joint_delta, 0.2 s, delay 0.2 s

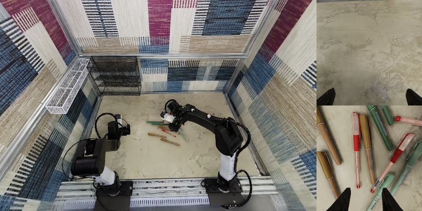R joints 36 112 88 -52 -3 -22, 342 -50 81, 15 18 -97, 84 -54 3, 42. L joints 2 89 25 32 2 2, 381 313 56, 83 0 -55, -1 -100 -2, 93. Camera -119 58 888, 63 -1 -78, -3 -100 -1

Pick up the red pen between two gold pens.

R504515492474496493501
